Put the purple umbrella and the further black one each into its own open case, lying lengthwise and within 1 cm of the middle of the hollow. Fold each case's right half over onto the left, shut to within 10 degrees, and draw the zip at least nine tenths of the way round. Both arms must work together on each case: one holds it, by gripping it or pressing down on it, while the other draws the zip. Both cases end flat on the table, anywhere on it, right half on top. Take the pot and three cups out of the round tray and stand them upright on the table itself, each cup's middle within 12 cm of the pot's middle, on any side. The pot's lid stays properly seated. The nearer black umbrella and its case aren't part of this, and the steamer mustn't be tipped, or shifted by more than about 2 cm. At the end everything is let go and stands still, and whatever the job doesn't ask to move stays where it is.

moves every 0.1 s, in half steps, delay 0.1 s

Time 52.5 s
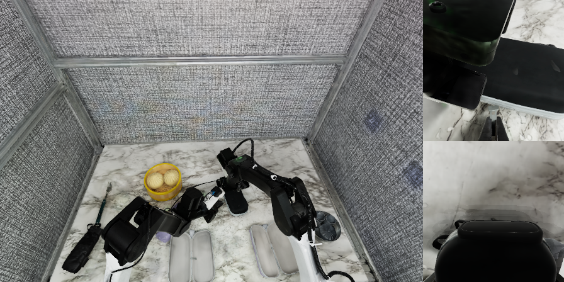C546 R524712378496598519595498530083 L513711361575545548553501415004

R496502500
R496502500
R496502500
hold
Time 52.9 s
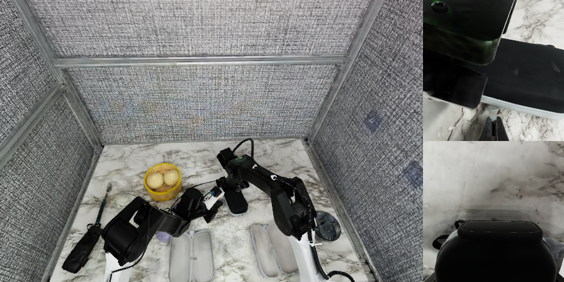C546 R523712378495598519595499530083 L513711361575545548553501415004

R498502500498500502514 L498502498498500500516
R498502500498500502511 L498502498498500500516
R498500500500500500510 L500500498498500500512
R508500504502502494500 L512496495
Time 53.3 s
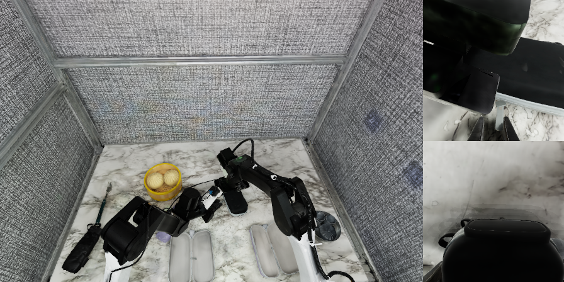C546 R522712377492598517595502531092 L511711362574546549555499417018

R510500506502502494500 L516494491502506500500
R510500506502502494500 L514494493502506500500
R508476508502502494500 L512494495
R504452510 L510494494
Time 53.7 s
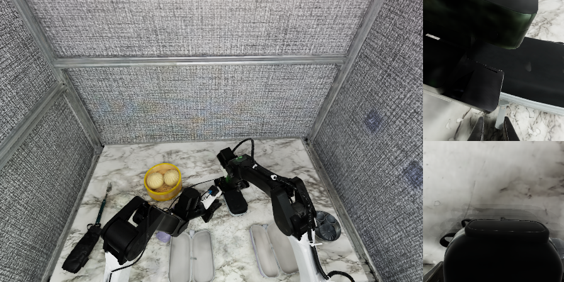C546 R522711377492598517595502531092 L511712362574546549556499417018

R501428520 L510494496
R501418524 L506492500
R505442514498502494500 L506492502
R514464503492502492500 L504492502
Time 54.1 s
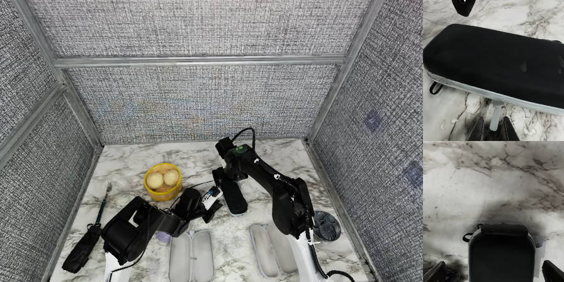C546 R519699383490597522595503531092 L511712361575546548555499416018

R520476495490502490500 L504492502
R528482495494502492500 L502496500
R536482496498502494500 L502496500
R556488493504502494500 L500496502
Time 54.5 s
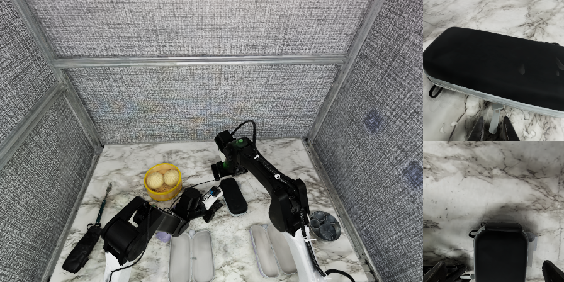C546 R519694384491598520595503531092 L512711361575546548554499416018

R569484491510500496500
R575476486518500501500
R566460493528498505500
R549458482534498510500
